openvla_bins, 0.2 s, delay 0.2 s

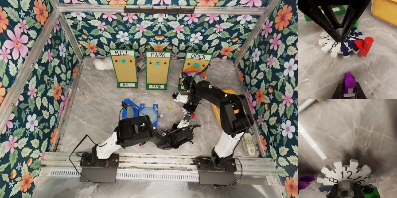R 241 59 1050, 3 47 88, 51 -77 39, 21. L 210 141 1027, 44 -46 77, 86 45 -23, 16. Camera 990, 0 -51 -86

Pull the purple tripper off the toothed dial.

127 128 128 128 128 128 28 128 128 128 128 128 128 27
